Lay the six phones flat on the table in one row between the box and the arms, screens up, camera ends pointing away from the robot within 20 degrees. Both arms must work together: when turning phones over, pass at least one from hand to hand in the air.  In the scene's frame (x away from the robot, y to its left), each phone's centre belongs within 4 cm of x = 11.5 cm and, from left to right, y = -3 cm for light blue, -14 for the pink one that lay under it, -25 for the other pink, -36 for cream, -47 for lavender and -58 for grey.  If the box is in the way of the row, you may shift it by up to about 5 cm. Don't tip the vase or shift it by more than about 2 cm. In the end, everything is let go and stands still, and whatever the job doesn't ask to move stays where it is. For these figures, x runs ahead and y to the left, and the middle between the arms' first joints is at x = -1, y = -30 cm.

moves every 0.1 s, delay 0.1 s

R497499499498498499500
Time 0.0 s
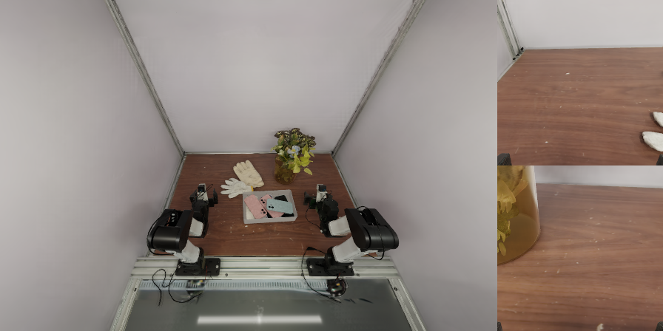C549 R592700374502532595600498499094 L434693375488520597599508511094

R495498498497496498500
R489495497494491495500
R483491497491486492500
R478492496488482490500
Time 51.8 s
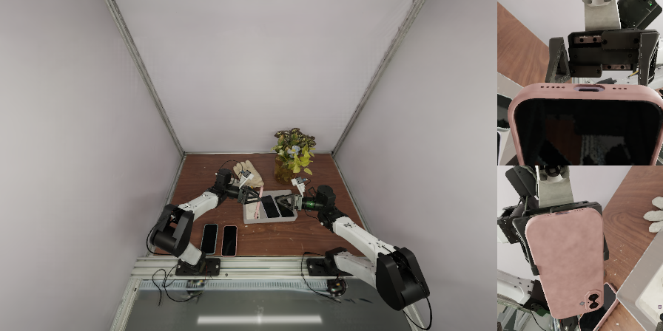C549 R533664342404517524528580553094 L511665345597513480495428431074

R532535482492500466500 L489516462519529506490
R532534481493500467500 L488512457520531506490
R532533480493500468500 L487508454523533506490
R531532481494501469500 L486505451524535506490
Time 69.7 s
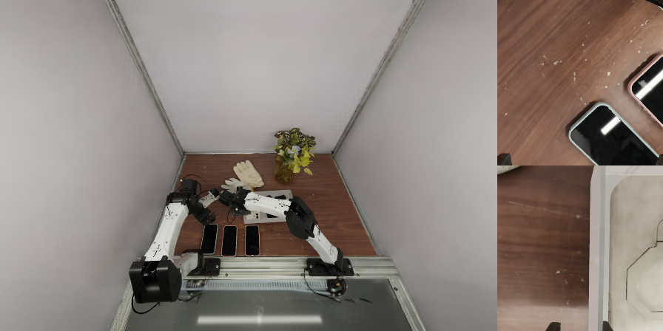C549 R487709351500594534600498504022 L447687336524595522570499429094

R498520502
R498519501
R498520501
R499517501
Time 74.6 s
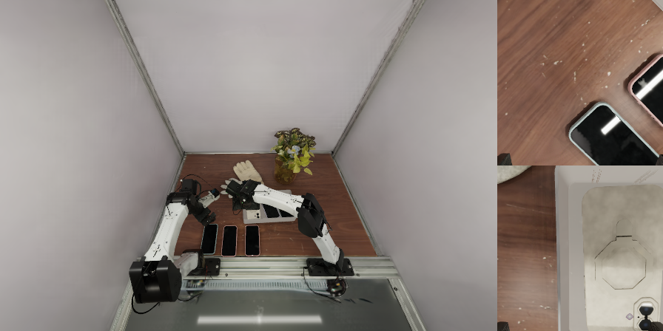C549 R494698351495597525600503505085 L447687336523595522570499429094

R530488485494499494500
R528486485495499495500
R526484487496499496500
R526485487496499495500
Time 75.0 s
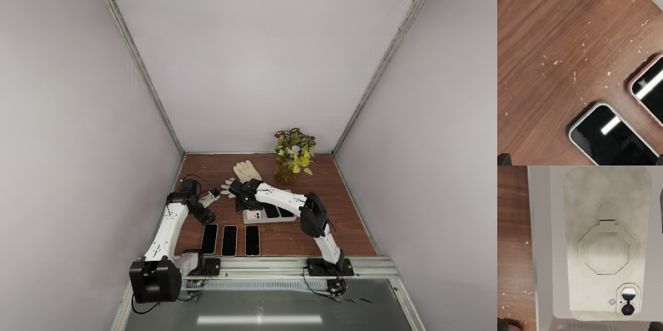C549 R497698349497598520600502506085 L447687336523595522570499429094

R526486487496499495500
R525487488497500495500
R524488490498500495500
R522489492498501495500
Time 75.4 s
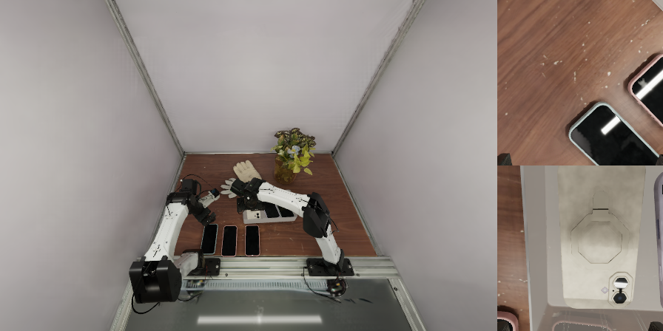C549 R499696347497599517600502508085 L447687336523595522570499429094

R520490493499501495500
R520490494499501495500
R519490494499501496500
R519490494500501496500
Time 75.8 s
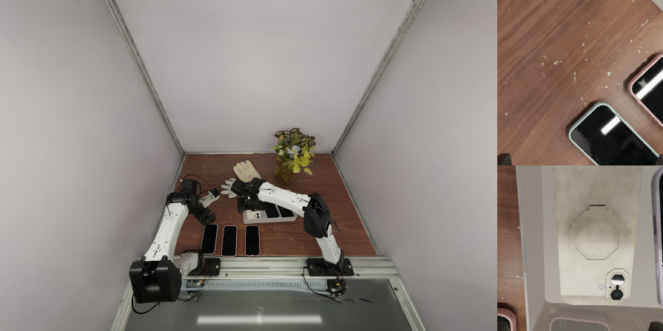C549 R500696347497599516600502508085 L447687336523595522570499429094

R516491495500501496500
R512494497500501497500
R507498499
R503501501
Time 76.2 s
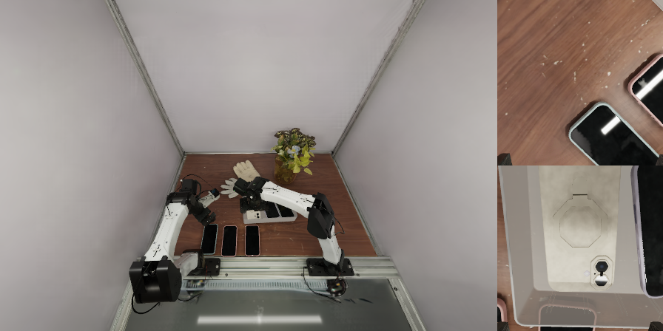C549 R504693345499599515600500508085 L447687336523595522570499429094

R501501502
R500501502
hold
hold
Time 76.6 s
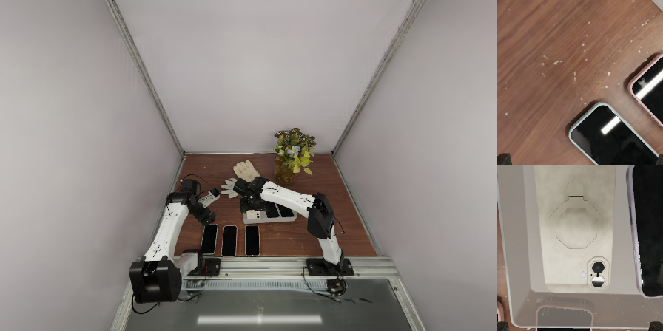C549 R504693345500599516600499508085 L447687336523595522570499429094

hold
hold
R486505506505500500460
R473510510509500501460
R461516515513501501460
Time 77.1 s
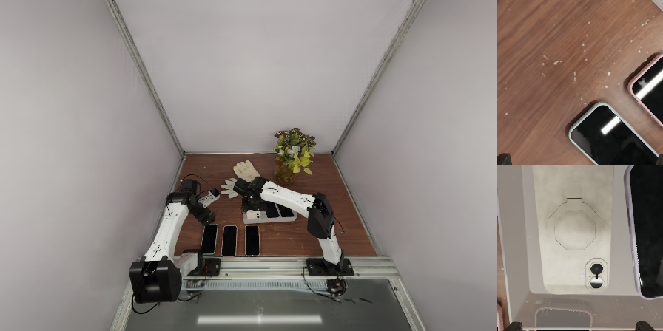C549 R504693346501598517600498507058 L447687336523595522570499429094

R452523517515501502473
R458523514512500501481
R470529510509501501494
R480531508506501502500
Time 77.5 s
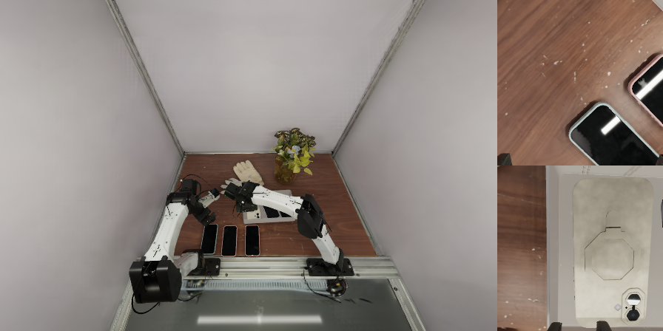C549 R494698350501596528600497507020 L447687336523595522570499429094

R486529506504501502500
R486532502
R483531500
R484532499
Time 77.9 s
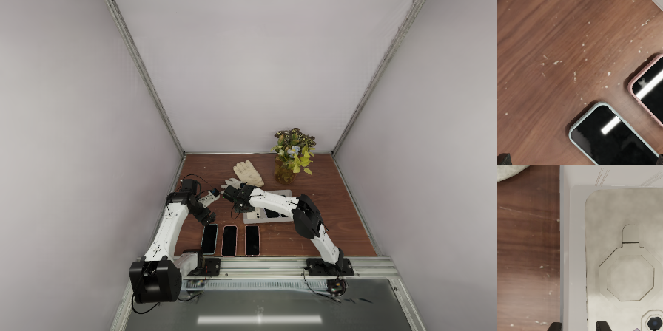C549 R491703352499594533600499506020 L447687336523595522570499429094

R488535497
R491529496
R493524497
R492520497
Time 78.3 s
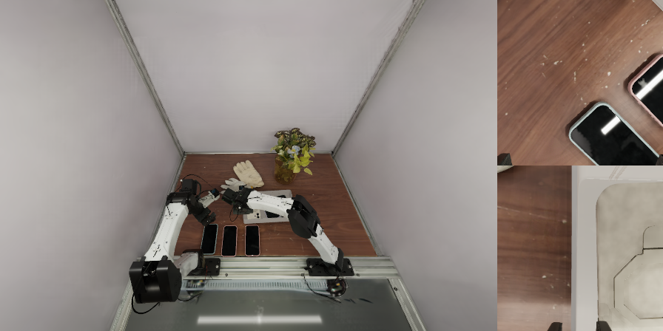C549 R490709352499595533600499506020 L446687336523595522570499429094

R493522497
R494522496
R494524496
R495522496
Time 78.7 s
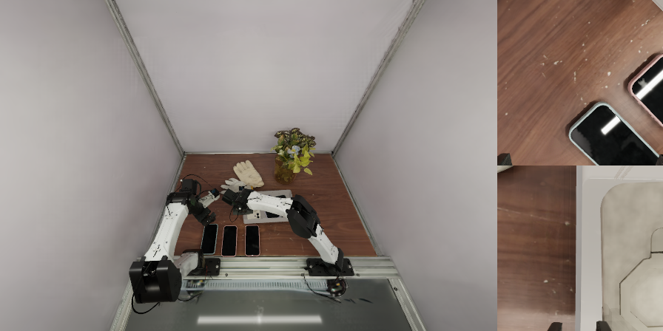C549 R489711352499594533600500505020 L446687336523595522570499429094

R494519496
R494517496
R495516496
R495516496
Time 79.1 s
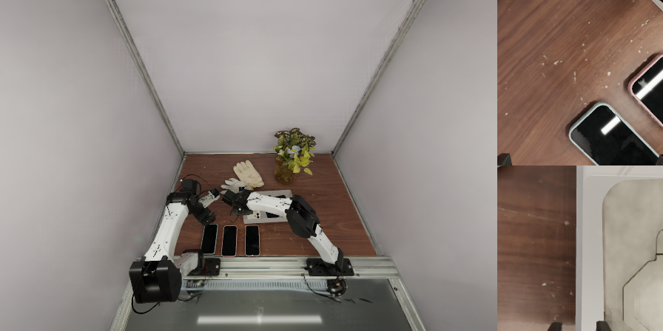C549 R489712352499594533600500505020 L446687336523595522570499429094

R495516496
R496514496
R498508497
hold
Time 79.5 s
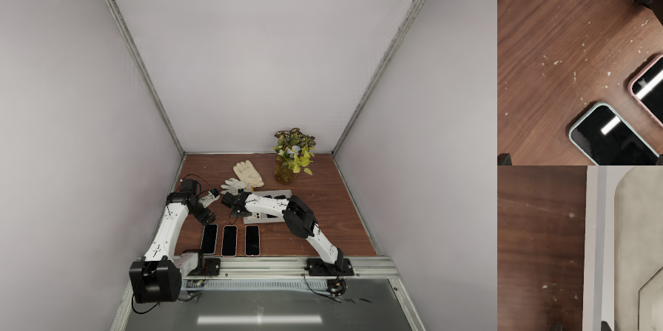C549 R488716351500595533600498506020 L446687336523595522570499429094

hold
hold
R502500501500500500509
R503500501500500500509
R506500500500500499516
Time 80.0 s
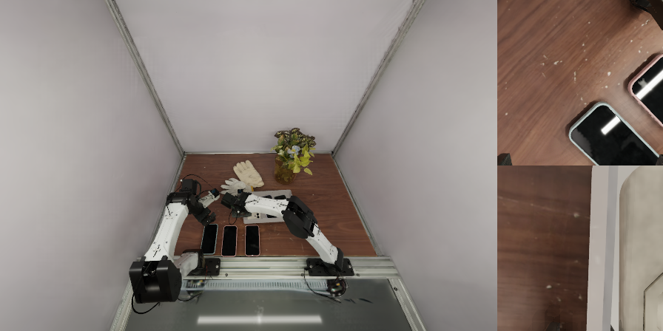C549 R487716351499594533600499506025 L446687336523595522570499429094

R510500500499500499511
R513500500499500498515
R515500498498500497509
R516501498498500497505
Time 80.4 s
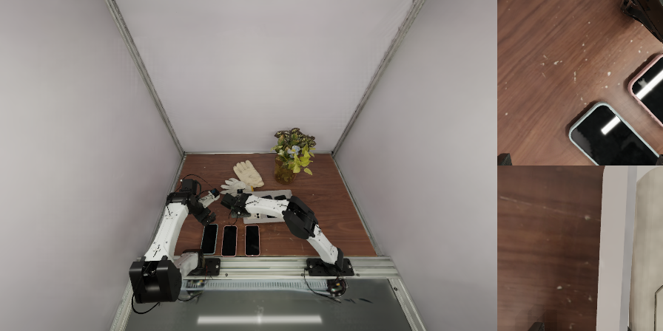C549 R486716351496594535600502507044 L446687336523595522570499429094

R517501498497500496500
R517501499497500496500
R516501498497500496500
R516490498497500495500
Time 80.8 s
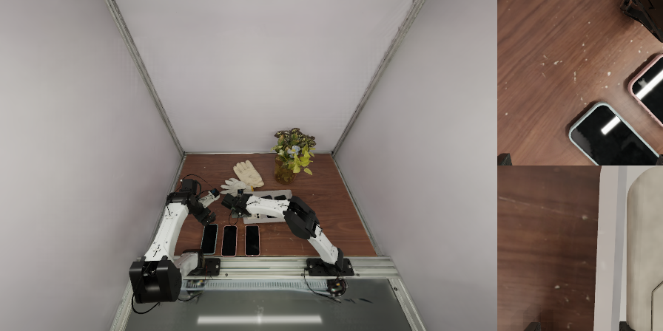C549 R487716351495593536600503507046 L446687336523595522570499429094

R516480498496500495500
R518461498495500495509
R517443499495500496509
R525441497490499497522
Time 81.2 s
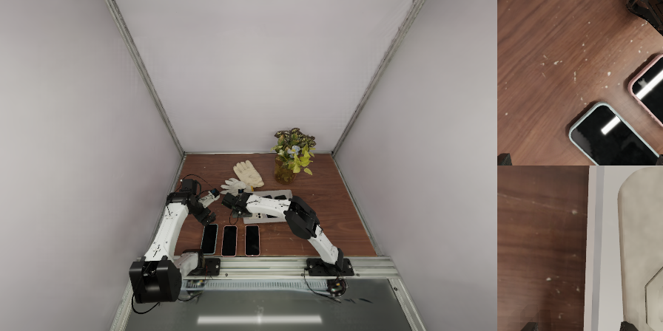C549 R489713351499594533600499507052 L446687336523595522570499429094

R533446493484498498517
R538458488480498499526
R535467486481497499517
R527473485483496500510
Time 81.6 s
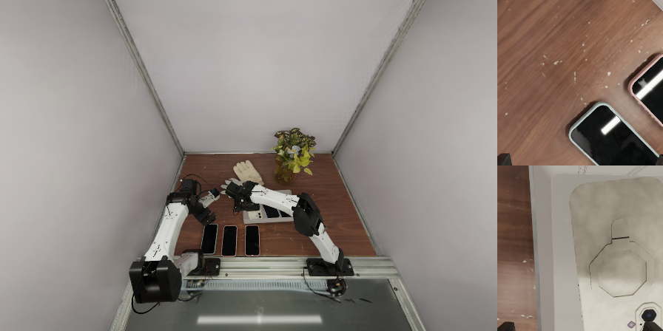C549 R497702351502598522600496505082 L446687336523595522570499429094

R519474485486496502500
R514473488488496503500
R508474490492497504500
R506473491494497504500
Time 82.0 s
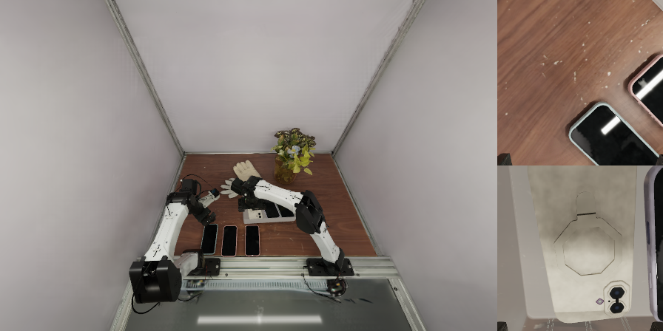C549 R503701349505600508600495507087 L446687336523595522570499429094

R506474490494497504500
R506473489494496504500
R506473490494496504500
R506473491495497505500
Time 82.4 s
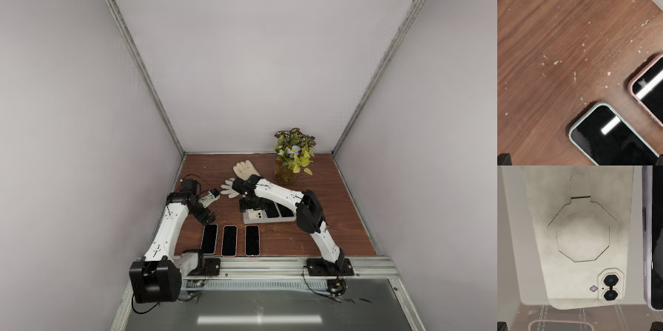C549 R504701346506600502599494510087 L446687336523595522570499429094

R504473493496498505500
R503474495498498505500
R502476496498498504500
R502477497499499504500
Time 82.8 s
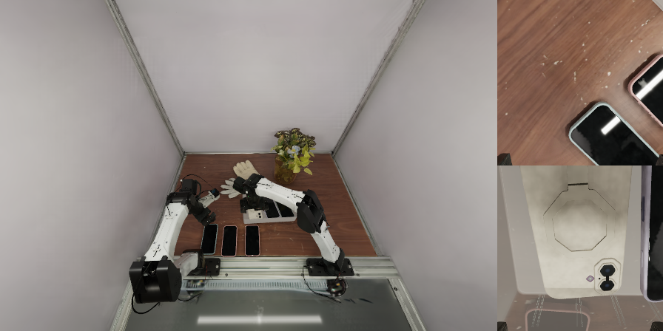C549 R505700345505600499599495511087 L446687336523595522570499429094

R501477498499499505500
R502478498499499504500
R501480498500499504500
R501485499500499503500
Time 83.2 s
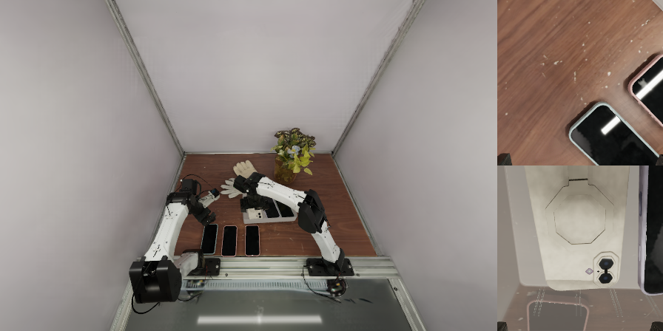C549 R505697345503600498599497511087 L446687336523595522570499429094

R501494498
hold
R500504500
R500504501
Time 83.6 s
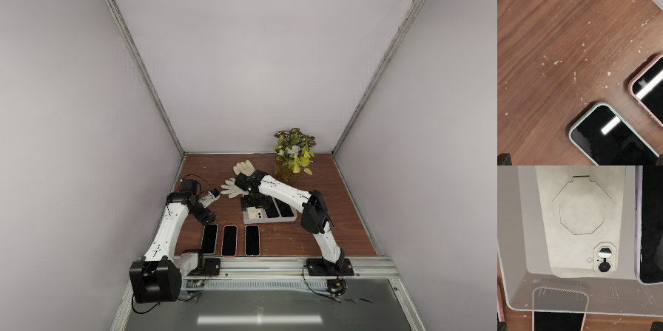C549 R505693344501600498599499512087 L446687336523595522570499429094

R499504501
R500504501
R499504501
R499504501
R499504501
R499504501
R500503501
R499503501
R499503501
R500503501
R500502501
hold
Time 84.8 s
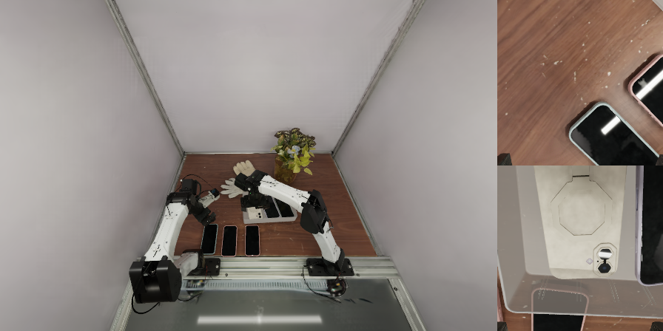C549 R505694344501600498599499512087 L446687336523595522570499429094

hold
R500509506506499501500
R501518511511498502500
R502524515515496502500
R499517520519495504500
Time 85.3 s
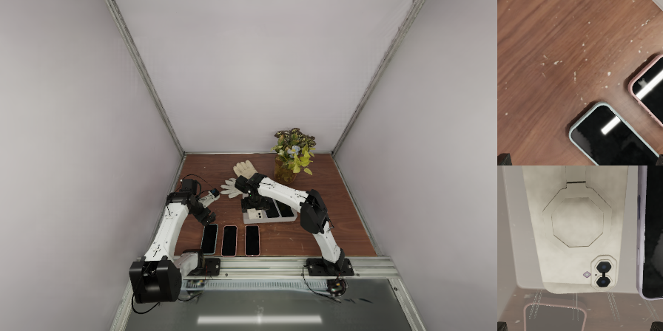C549 R507701345504600500599496513087 L446687336523595522570499429094

R493510520517496507500
R490508517514497507500
R491508512510498506500
R493508508507499505500
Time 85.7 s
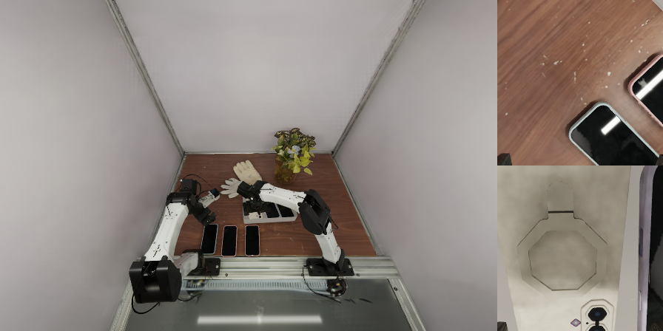C549 R507710349502599511599496515087 L446687336523595522570499429094

R495503505505499504500
R496502504504499503500
R497503502503499502500
R499505501503499501500
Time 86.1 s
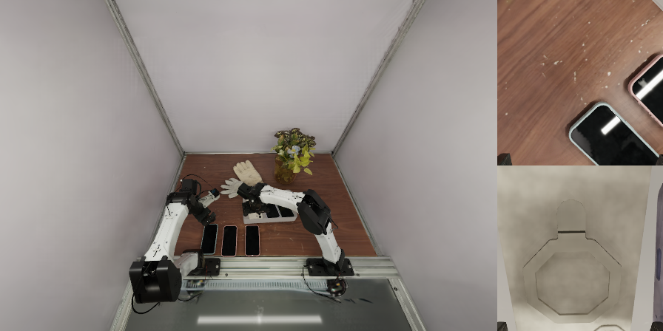C549 R506712350500599513599498515087 L446687336523595522570499429094

R501506500
R501507499
R501508499
R501509499
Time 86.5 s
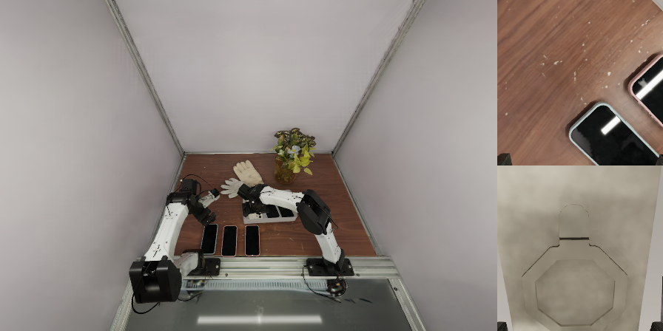C549 R506714350499599514599499515087 L446687336523595522570499429094

R501507500
R502505500
R502504499
R503504498
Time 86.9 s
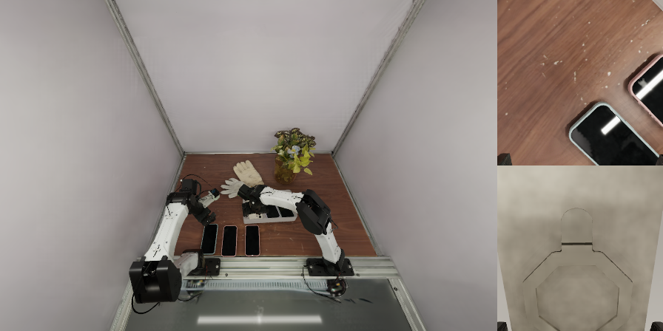C549 R505715351498599515599500515087 L446687336523595522570499429094

R503504498
R504505498
R503503498
R502502499
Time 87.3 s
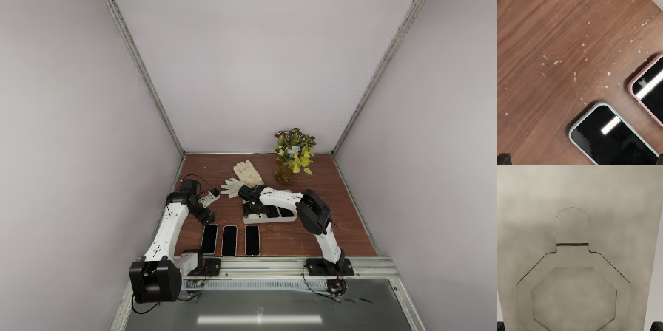C549 R506716350498599515599499515087 L446687336523595522570499429094

hold
hold
R500501499500500500469
R500500499500500500469
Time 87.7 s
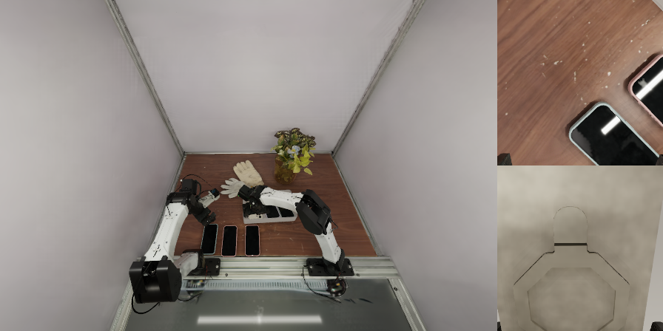C549 R506716350498599515599499515081 L446687336523595522570499429094

R502500499500500499481
R502500498499500499481
R502500498499500499481
R502494498 L503498500500500497500
R502487499 L506496501499500495500
R501472499 L514492502497500489500
R501458499 L521488503495500484500
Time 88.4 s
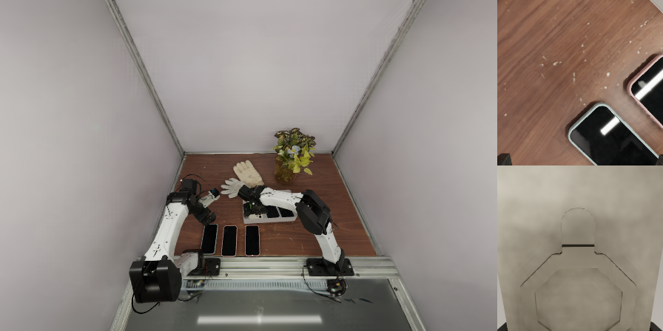C549 R506716350499599515599499516076 L447686337525594522570498429094

R499456501 L520488502496500485500
R496449503503499506490 L525486501495499481500
R496443502504499509490 L529484500493499478500
R497442501505498517490 L534481502492499474500
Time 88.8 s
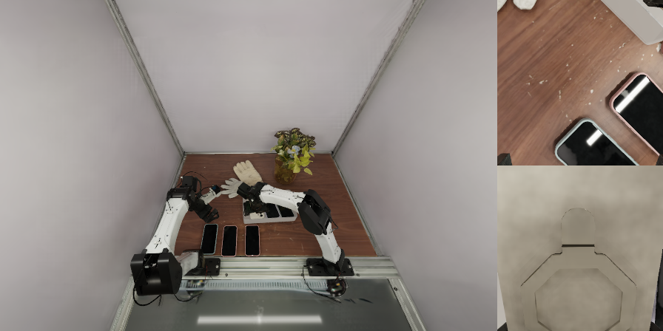C549 R507710349502599513599496516076 L452684338537591518569487429094

R496441501506497524490 L537479502491499472500
R495448498507496529490 L538477502491499471500
R493455499507495532490 L539475502491499470500
R487460502508495534490 L539475502491500470500
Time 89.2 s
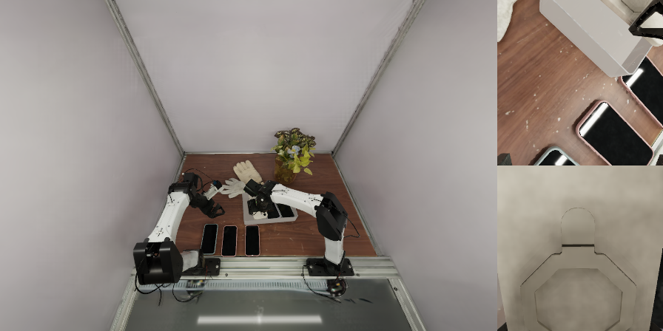C549 R511700346489598515598508518076 L461680341556582513564466431094

R483459504509494537490 L539475502491500469500
R479454507510494538490 L540475502491500469500
R478450508511493540490 L540474504491500469500
R476447508512493540490 L540475505492500469500
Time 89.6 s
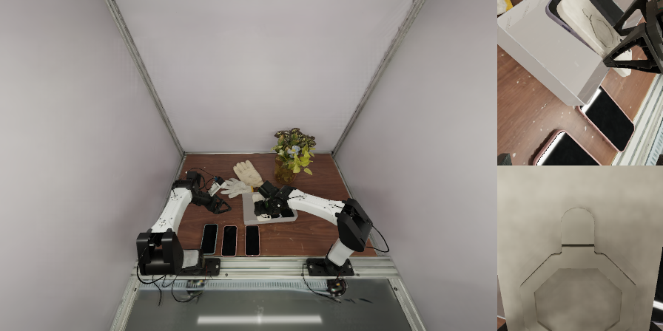C549 R515698343467593516593530520076 L471675341575566506553445435094

R477446507512492541490 L540477505491500469500
R477444506513492541490 L539480504490500469500
R478442506514491541490 L538481504489500469500
R478439506515491542490 L537480506490500469500
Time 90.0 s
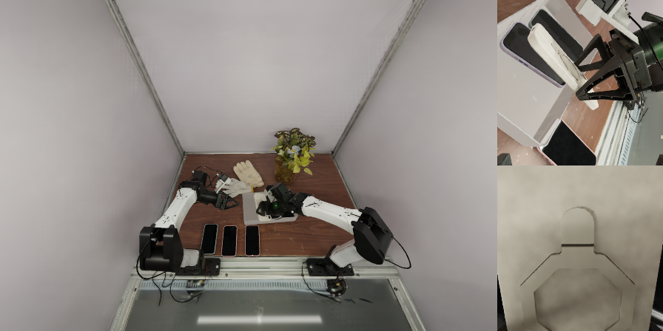C549 R516694342444581518582552522076 L482670343589545503537429440094

R479436505515491542490 L536478507491500469500
R481434504515491543490 L533473507494501470500
R482431502516491543490 L531467509496501471500
R484430501517490543490 L527467508499502475500
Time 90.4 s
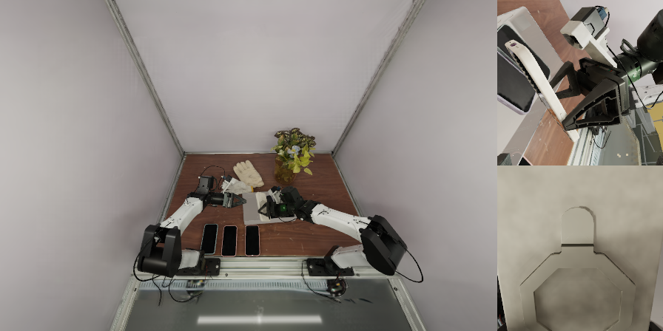C549 R516692340425563520566571526076 L492670345597523502521415451094

R486427500518490543490 L524470504499503478500
R488425499519490543490 L523475500500503482500
R491423497520490543490 L521479497501503486500
R490427498520491535490 L514480495503502490500
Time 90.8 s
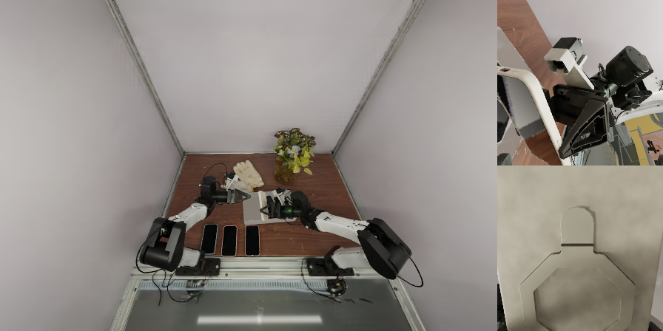C549 R516688339410539521544586528076 L498666347600508501508411455094

R490434499519491527490 L507482497504500494500
R492439498518492524490 L505488499504499496500
R496445497517493523490 L508494500503499498500
R499452496515493522490 L510497499503499498500
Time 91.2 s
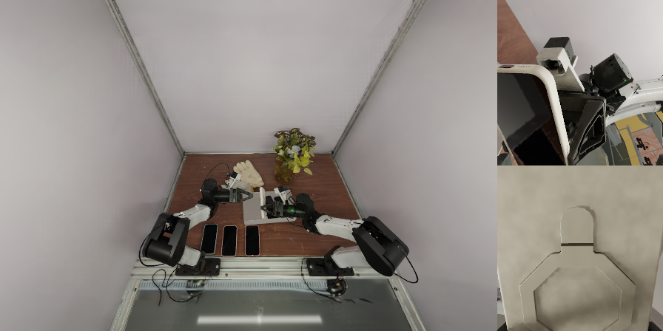C549 R515680339404520520526590534076 L501662346600502499501411454094

R500453495515493521490 L510499501
R500451495516494520490 L509499502502498499500
R500451494517494519490 L509498503502498499500
R500453494517495518490 L508497503502498499500
